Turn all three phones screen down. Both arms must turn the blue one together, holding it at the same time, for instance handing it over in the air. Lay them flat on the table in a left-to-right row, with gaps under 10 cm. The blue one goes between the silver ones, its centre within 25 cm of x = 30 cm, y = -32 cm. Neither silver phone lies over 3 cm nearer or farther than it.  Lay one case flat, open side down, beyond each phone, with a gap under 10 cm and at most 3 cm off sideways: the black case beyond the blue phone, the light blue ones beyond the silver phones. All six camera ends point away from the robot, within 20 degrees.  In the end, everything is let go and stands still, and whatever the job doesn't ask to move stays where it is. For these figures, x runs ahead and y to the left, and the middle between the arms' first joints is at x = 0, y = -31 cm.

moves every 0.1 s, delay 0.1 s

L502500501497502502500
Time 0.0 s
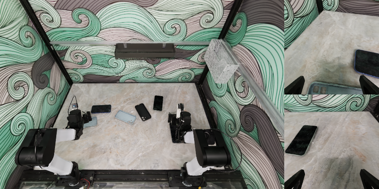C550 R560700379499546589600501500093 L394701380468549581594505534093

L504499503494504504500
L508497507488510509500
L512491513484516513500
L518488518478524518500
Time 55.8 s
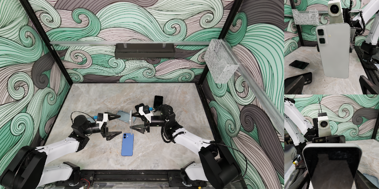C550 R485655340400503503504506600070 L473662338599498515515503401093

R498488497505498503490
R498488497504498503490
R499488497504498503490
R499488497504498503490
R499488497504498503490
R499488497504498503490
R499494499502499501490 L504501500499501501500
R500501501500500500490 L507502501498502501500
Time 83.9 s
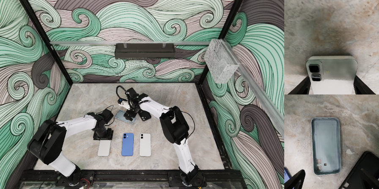C550 R480700379466591523546494589091 L441716339501600501600499497071

R499506494497499501500 L494509485493499504490
R499506495497499501500 L494509484493499503490
R499506495497499501500 L494509484493499503490
R499506495497499501500 L494509484493499504490
R499506495497499501500 L494509484493499504490
R499506495497499501500 L494509484493499503490
R500506495497499501500 L494509484493499503490
R500505495 L494509484493499503490
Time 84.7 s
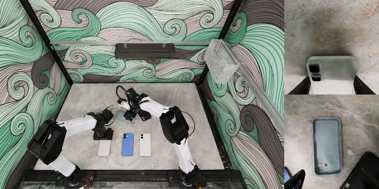C550 R479700379465591522545495589091 L441716339501600501600499497071

R501505496 L494509484493499503490
R501505497 L494509484493499504490
R502505497 L494509484493499503490
R502505497 L494509485493499503490
R502505497 L494509485493499503490
R502504498 L494509484493499503490
R501504498 L494509484493499503490
R501504498 L494509485493499503490
R501504498 L494509485493499503490
R501504498 L494509485493499503490
R501504498 L494509485493499503490
R501504498 L494509485493499503490
R501504498 L494509484493499503490
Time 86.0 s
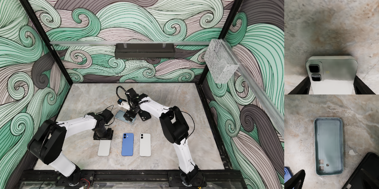C550 R479701378465591521545496589091 L441716339500600501600500497071

R501503499 L494509485493499503490
L494509485493499503490
L494509485493499503490
L494509484493499503490
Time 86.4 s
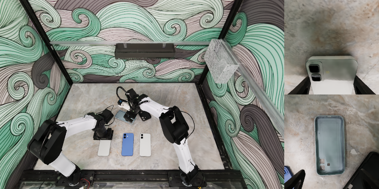C550 R479702378465592520545497589091 L441716339500600501600500497071

L494509484493499503490
R497502501 L496503489495499502490
R495504502500499499500 L497498493497499501490
R492509503499499499500 L497498493497500501524
R488511504499498498500 L498499493497500502524
R486510505499498499500 L498499492497500502516
R487509504499498499500 L497498493497500502500
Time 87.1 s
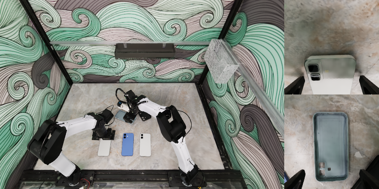C550 R477708378467593517543499590091 L441716339501600501600499497093

R492511503498499498500 L497498493497499502500
R496512502498500498500 L497499493497499502500
R498511502498500498500 L497499493497499502500
R498509501498500498500 L497499494497499502500
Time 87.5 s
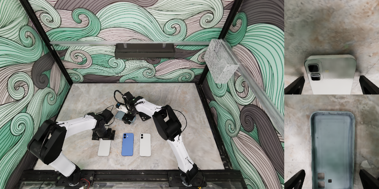C550 R476714378469594514543500590091 L441716339501600500600499497093

R497505502 L497499494497499502500
R497503502499500499500 L497498494497499502500
R498504501 L497498493497500502500
R498507501 L497498494497500502500
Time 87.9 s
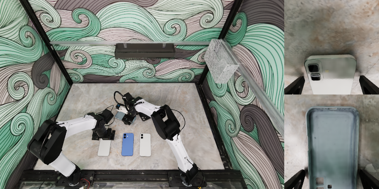C550 R475716379470594513543501590091 L441716339501600500600499497093

R499511500498500498500 L497499494497499502500
R499514500497500497500 L497498494497499502500
R500514499497500497500 L498498494
R502514497497500497500 L498498494
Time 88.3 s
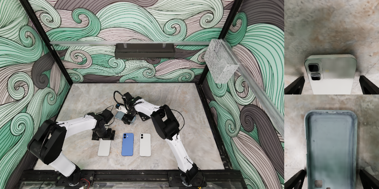C550 R474716380469594514543501590091 L441716339501600500600499497093

R503514495497500497469 L497498494
R503514495497500497469 L498498495
R504514494496500497483 L498498495
R505514494496500496488 L498498495
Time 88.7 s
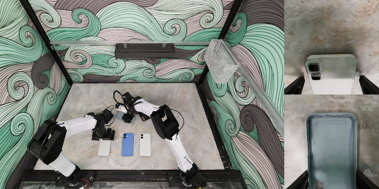C550 R474716380469594514543501590073 L441716339501600500600499497093

R504514494497500496488 L498498495
R505514494497500496488 L498498495
R505509494496500496490 L498493496
R505503494496500496490 L499487498
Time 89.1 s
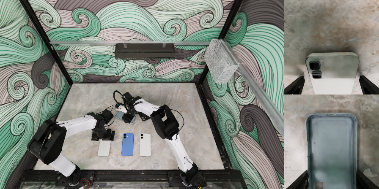C550 R474716380469594514543501590073 L440716337500600498600500498093

R505492494496501497490 L500477499
R505481494496501497490 L500468500
R505470493493506499490 L501461500502501499500
R504459493491510503490 L501459499
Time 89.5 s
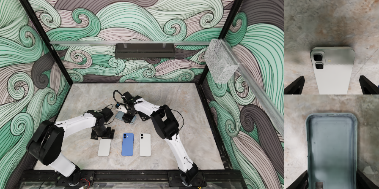C550 R475714379471595511543503590073 L441709339500600498600500498093

R504455491486518507490 L503465498504502494500
R506454488482524510490 L506471498507504491500
R509449488477532512490 L512473502512507484500
R509442488474537514490 L518473506517510479500
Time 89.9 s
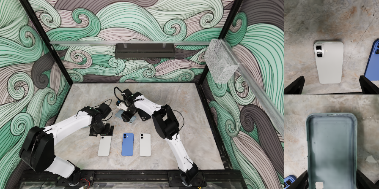C550 R476709375468595501558519579073 L443698339507600505600493496093

R508433486470542515490 L524473510524514474500
R506429483466545516490 L528471515529516471500
R506428480461547516490 L534466522536520468500
R506429478456548515490 L539461527541522467500
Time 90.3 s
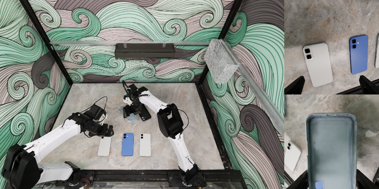C550 R479697373454588489580546538074 L448691339533591523594471481093

R507430477452547514490 L542458530547525467500
R507430476450546513490 L545453531551526468500
R507430475448544512490 L545449532555526469500
R506430474447542511490 L544443532559526471500
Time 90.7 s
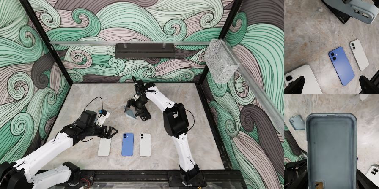C550 R481684368437575478578558475073 L458687344563566541576458450093

R507436473446538509490 L541440530561525473500
R507442474446534508490 L538437527561523476500
R507447476449529507490 L533438522559520479500
R507450478451526507490 L528438517557517481500
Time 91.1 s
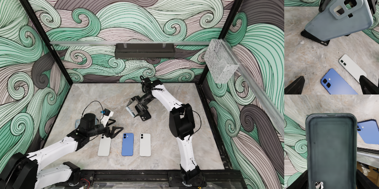C550 R483672363423557471556537425073 L469683351582534546556469423093

R506453480458521507490 L520442511549514484500
R506456483463517507490 L514446506542510486500
R504461487473513506490 L507452500533507489500
R503466490480509506490 L503462498525504492500
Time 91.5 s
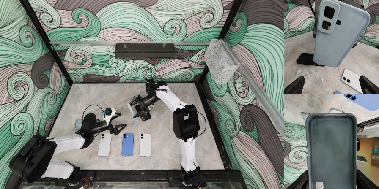C550 R484665359416543468538506408073 L474675355589511543545488411093

R503471491487506505490 L500470496519503495500
R503474493493503504490 L499478497514502496500
R504477494496502504490 L499482497512501497500
R504478494498502503490 L498483498511501497500
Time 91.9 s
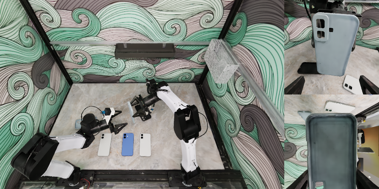C550 R484663359414539467535498406073 L475672354590506542543493410093

R504478495499502504490 L498483498511500497500
R503479495499501503490 L498484498511500497500
R504479494499501503490 L498484498511500497500
R504478494500501503490 L498484498511500497500
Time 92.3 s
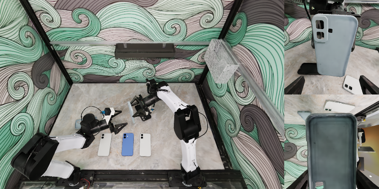C550 R484663359414539467534497406073 L475671354590506542543493410093

R503478495500501504490 L498485498510500498500
R503479495500501504490 L498486498510500498500
R503479495500501504490 L498486498510500498500
R504479495500501503490 L498486498510500498500
R504479494500501503490 L498486498509500498500
R504479494500501503490 L498486498509500498500
R504479495500501503490 L498486498509500498500
R504479495500501503490 L498486498509500498500
R504479495500501503490 L498486498509500498500
R503479495501501503490 L498486498509500498500
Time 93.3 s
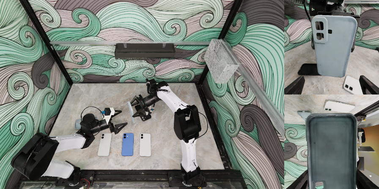C550 R484663359414538467534497406073 L475671354590506542542494410093

R503479495501501504490 L498486498509500497500
R504479495500501504490 L498487498508500497500
R504479494500501503490 L498489499506500498500
R504479494500501503490 L499492499504500499500
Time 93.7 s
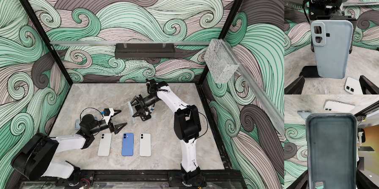C550 R484663359414538468534497406073 L475669354591502542542498409093

R504479494500501503490 L499493500503500499500
R504479494500501503490 L499494500503500499500
R504479494500501503490 L499495500
R504479494500501503490 L499495500
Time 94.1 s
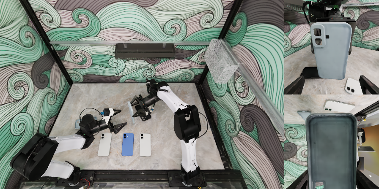C550 R484663359414538468534497406073 L475669354591502542542499409093

R503486496 L502498502
R501495499500500501490 L505500505501501500500
R500500500 L512503509501502501500
R499503500 L518505513501503502500
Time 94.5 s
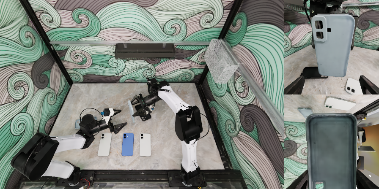C550 R484660358413537469533499406073 L475671355591503542542499409093

R499503501 L522501515502504501500
R499503501 L523499514503504501500
R499503500 L522497511503504500500
R499503501 L521495510503504500500
